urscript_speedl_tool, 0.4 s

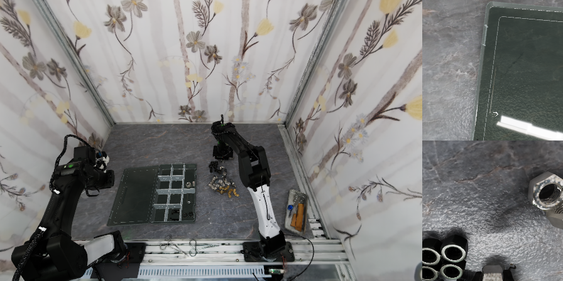R 58 843 556, 0 100 -1, 100 0 -10, 13. L -441 725 366, -5 95 32, 99 0 17, 20. Camera 887, 0 77 64, 100 0 0

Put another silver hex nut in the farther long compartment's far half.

speedl(in_tool([-0.038, -0.111, -0.077, 0.20, 0.07, -0.08]), a=5) # right
rq_move(255) # right
speedl(in_tool([0.000, 0.000, 0.000, 0.00, 0.00, 0.00]), a=5) # left
rq_move(201) # left
